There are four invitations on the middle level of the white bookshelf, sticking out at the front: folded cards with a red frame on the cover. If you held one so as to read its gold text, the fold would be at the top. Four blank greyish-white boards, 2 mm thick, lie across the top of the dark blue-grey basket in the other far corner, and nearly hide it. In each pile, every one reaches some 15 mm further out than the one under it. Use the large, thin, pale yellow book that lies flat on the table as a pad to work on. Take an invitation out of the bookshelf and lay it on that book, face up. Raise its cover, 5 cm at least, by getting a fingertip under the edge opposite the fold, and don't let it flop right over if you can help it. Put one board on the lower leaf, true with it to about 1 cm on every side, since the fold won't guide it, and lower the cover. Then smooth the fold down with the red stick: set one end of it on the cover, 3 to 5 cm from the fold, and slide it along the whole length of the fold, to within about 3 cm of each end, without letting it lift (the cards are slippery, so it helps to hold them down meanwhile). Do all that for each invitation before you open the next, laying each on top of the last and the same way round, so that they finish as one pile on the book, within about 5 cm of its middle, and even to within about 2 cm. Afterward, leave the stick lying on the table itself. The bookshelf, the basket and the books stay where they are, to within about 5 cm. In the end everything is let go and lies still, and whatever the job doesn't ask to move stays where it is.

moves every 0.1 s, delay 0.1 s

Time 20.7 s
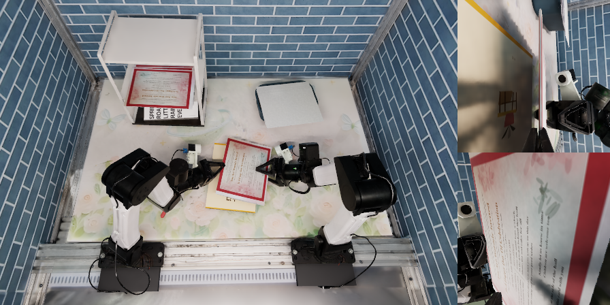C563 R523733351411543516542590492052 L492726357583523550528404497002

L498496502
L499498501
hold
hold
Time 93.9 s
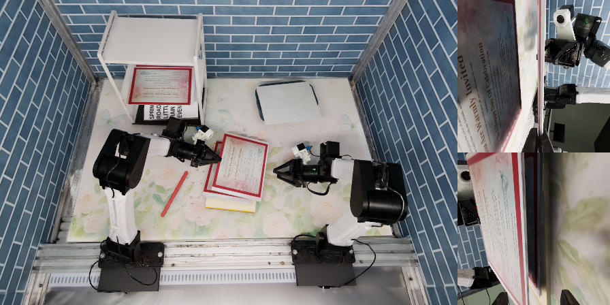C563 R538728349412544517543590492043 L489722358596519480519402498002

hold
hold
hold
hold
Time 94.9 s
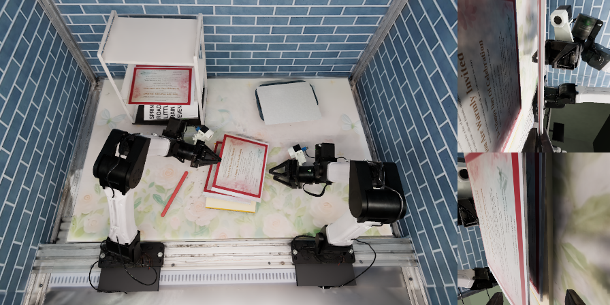C563 R531730348411542515541591491051 L489722358596519480519402498002

R468503515502504502500 L501511501501501504499
R479500515503504501500 L501510501501501504514
R489499512503504501500 L501506503502500503514
R497498510502504500500 L501502504503500503511
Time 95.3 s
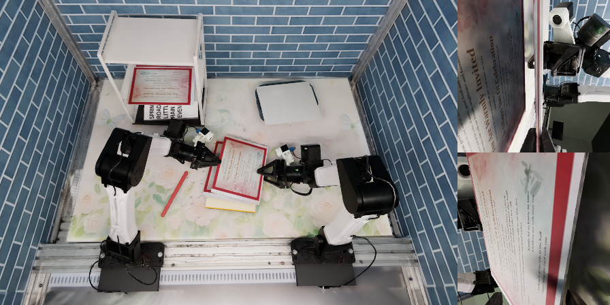C563 R524732349410541515540591491051 L489725357596520478520402499009

R498498506502503500500 L502501504503500503500
R498499503 L502501504503499503500
R498500502 L502501504502499503500
L502502504504498505500
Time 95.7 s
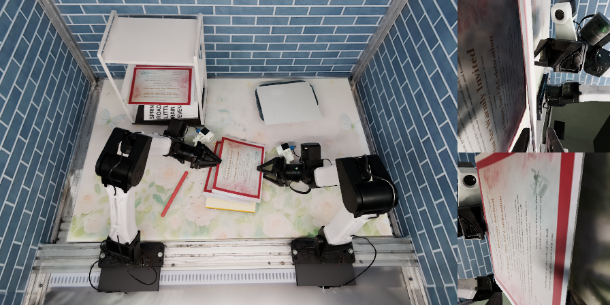C563 R524731351410541518539591490051 L489725357595522478522402498015

L502502503505497508500
L502503503507495512500
L501502502509494515500
L501500502511493517507
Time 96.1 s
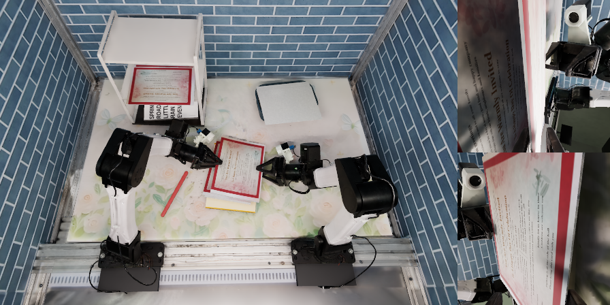C563 R523731352410540519539591491051 L490728357593532482532405496015

L500501503512493519507
L499503504512492521506
L498506504511492523500
L496507503509491524505
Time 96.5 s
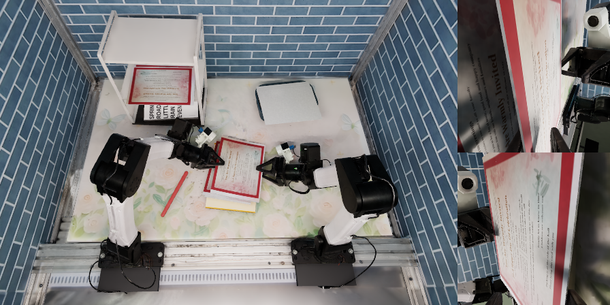C563 R523731352411541519540591491051 L491729357587548489547413487023

L495507502507491524500
L494506502506492521500
L494504504505493518500
L495499506504494512500
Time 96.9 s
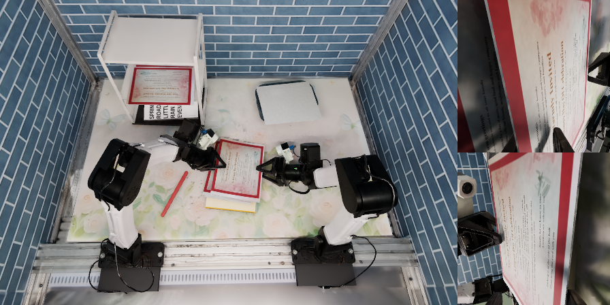C563 R523731352411541519540591491051 L491733356574567496566426485026

L496494507504495507500
L491491509505495504500
L486490510506495503500
L481490510507495503500
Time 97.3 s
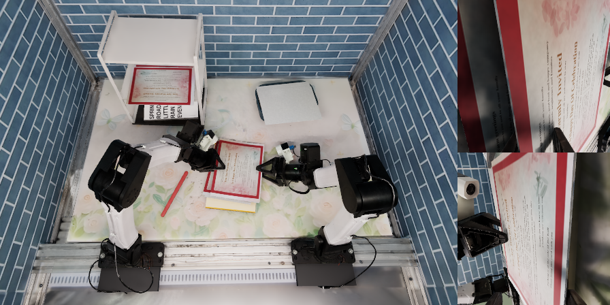C563 R523731352411541519540591491051 L490734357568573499572432485026

L479490509507495503500
L481492508506495503500
L486490506510493503500
L489488505513492503500
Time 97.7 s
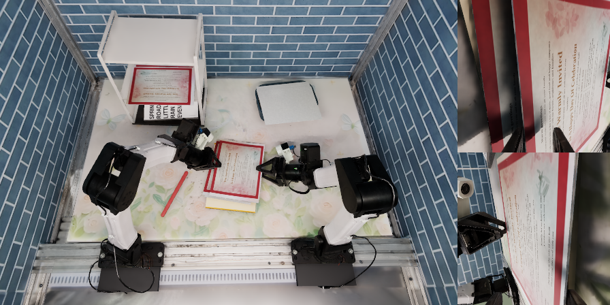C563 R523731352411541519540591491051 L486733358566575504574435485026

L491484506515490503500
L495481511517489503500
L497482511517489503500
L497486511513490502500
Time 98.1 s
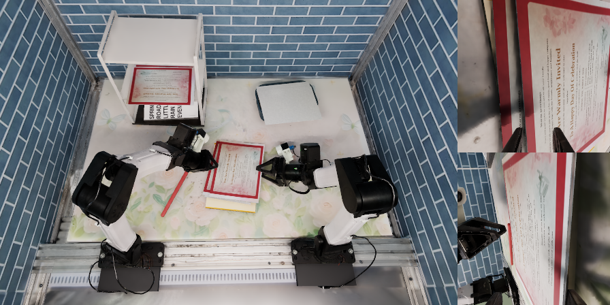C563 R523731352411541519540591491051 L483731357563576515578439483026

L495486512513490503500
L495485512514489504500
L495486509511491503500
L496488509509493501500
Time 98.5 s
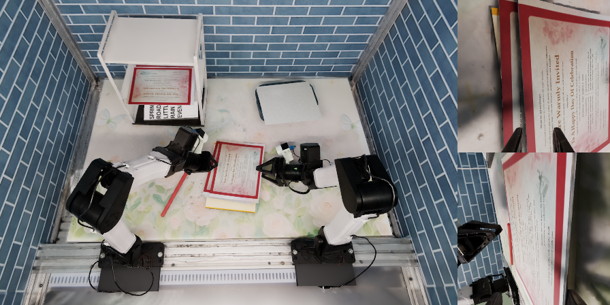C563 R523731351411541519540591491051 L483729357558577527582445482026

L496490510506494499500
L496493508505495499500
L497493507504496499500
L497492507504496499500
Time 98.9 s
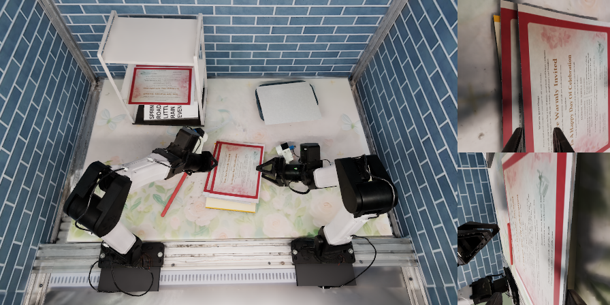C563 R523731351411541519540591491051 L483728358557577529582446482026

L498492506504497499500
L499494504503498499500
L499497502
hold
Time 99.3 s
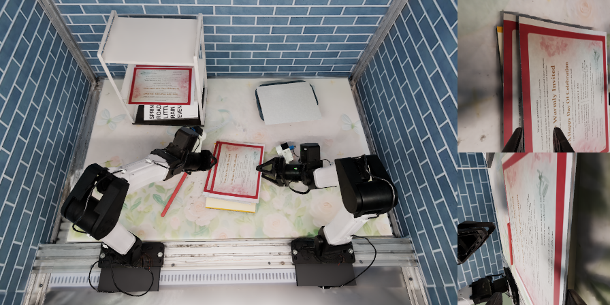C563 R523731351411541519540591491051 L482726359556575534582446483026

hold
hold
L505501498503501503500
L509502497505502506500
L516504496509503512489
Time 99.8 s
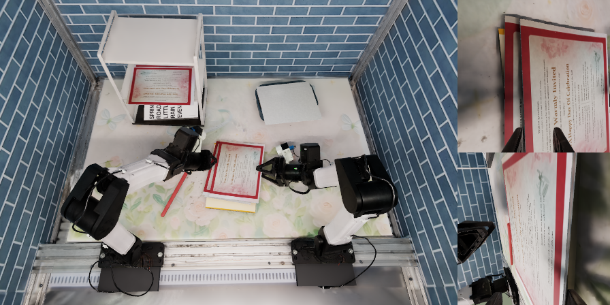C563 R523731351411541519540591491051 L483726359555576535583448482026

L520505496512504516489
L522505498513505520486
L522506502513505523492
L516512503510504523489
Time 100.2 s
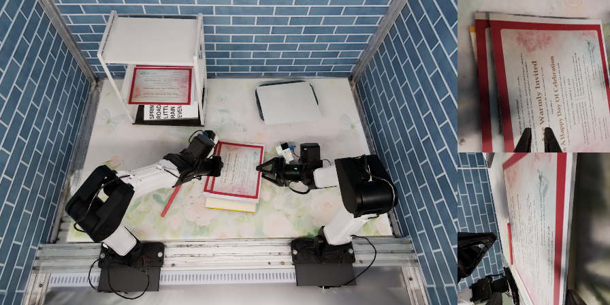C563 R523731351411541519540591491051 L491726356548578540588461472009

L510518501508503522494
L500526501504501517500
L496529501502500512500
L494522502501500508500
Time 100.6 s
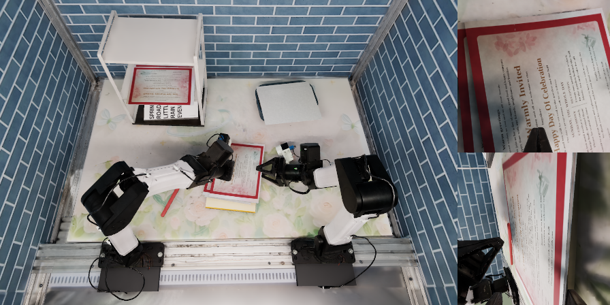C563 R523731351411541519540591491051 L495730356537582545591478466000

L495519500501500505500
L495519498501501504500
L495521496500501503500
L497519497500501503500
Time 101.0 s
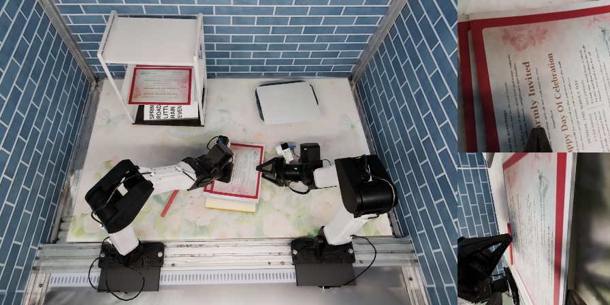C563 R523731351411541519540591491051 L494734356534582546592481467000

L498517497500501503500
L497517497499501503500
L495520495499501504500
L494522494498501505500
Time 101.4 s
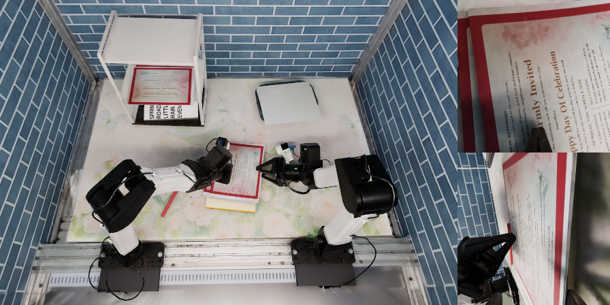C563 R523731351411541519540591491051 L494735356535581547592480466000

L493524492497501505500
L493524492496501506500
L492524491496501507500
L492524491495501507500
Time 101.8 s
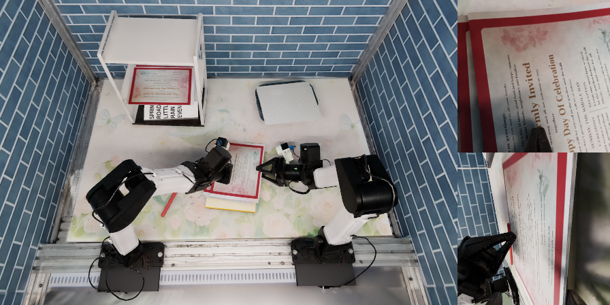C563 R523731351411541519540591491051 L495735357537579549591478466000

L491524490495501508500
L491524490495501508500
L491524490495501508500
L490524490494501507500
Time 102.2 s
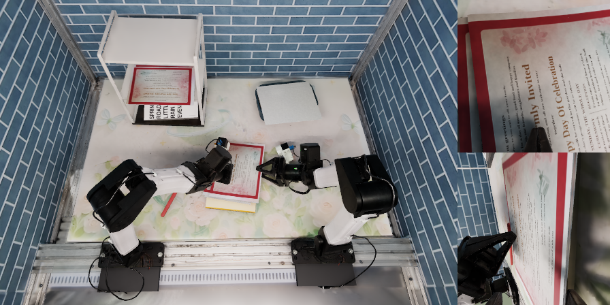C563 R523731351411541519540591491051 L495735357537578550592479466000

L490523489494501507500
L490523489494501507500
R496499501 L490523489494501507500
R491499501500499499500 L490523489494501508500
R490492502499498496490 L490523489494501508500
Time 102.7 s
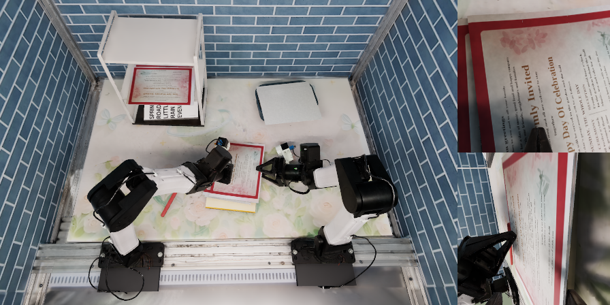C563 R522731351410541517540591491051 L495735357537578550592479466000

R492486504499498493490 L490523489494501508500
R493478508499499487485 L490523489494501507500
R493471508500499482490 L490523489493501507500
R492473506498499477490 L489524489493501507500
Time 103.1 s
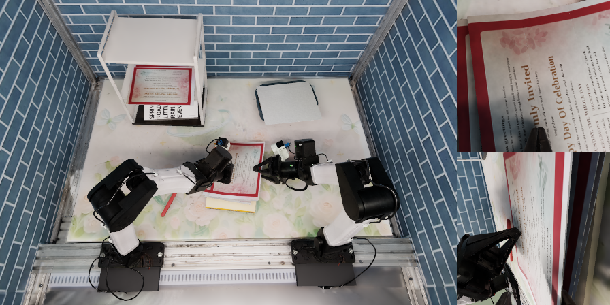C563 R518726352413548513547588491033 L495735357537578551592479466000

R493479503496501474495 L489524488493502508500
R495485501495502473495 L489525487492502508500
R497485500495503472500 L489525487492502508500
R498484500496503474495 L489525487492502508500
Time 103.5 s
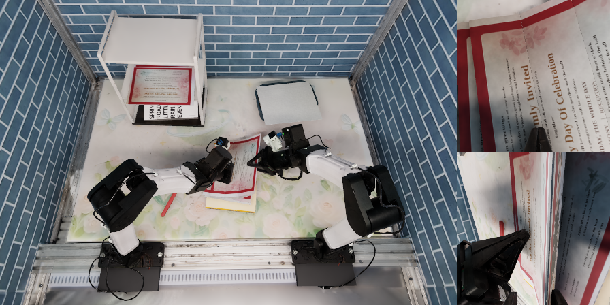C563 R514721353427568509567573490026 L495735357537577552592479466000

R498482501497503475500 L489525487492502508500
R500485501497503478494 L489525487492502508500
R502489502497504480500 L489525487492502508500
R504495502498504486490 L489525487492502508500
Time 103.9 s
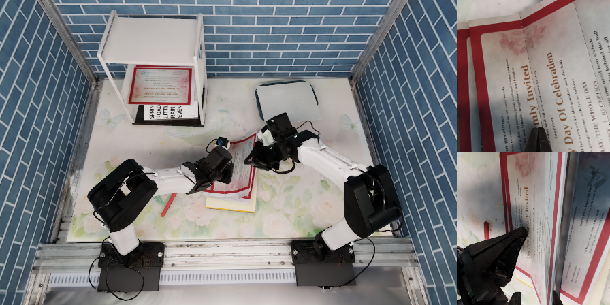C563 R511716353441580507580559490020 L495735358537577551592479466000

R508501501498505490492 L489524487492502508500
R509503501498505493495 L490522488493502507500
R506500502499504495500 L490522488493502507500
R505499503500503496500 L490522488493502507500
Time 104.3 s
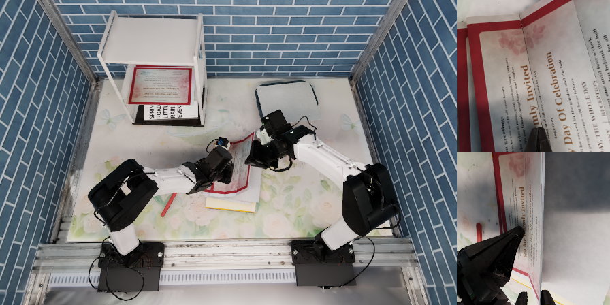C563 R512716352448585506584553488011 L495735358537578551592479466000

R503498503500503497500 L490522488493501507500
R502497504501502498500 L490522488493501507500
R501497503 L490522488493501507500
R500498502 L490522488493501507500
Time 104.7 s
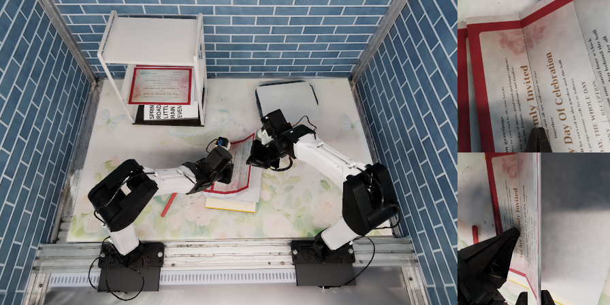C563 R513716353450586507585551487011 L495735358537578551592479466000

L490522488493501507500
L490522488493502507500
L490522488493501507500
L490522488493501507500
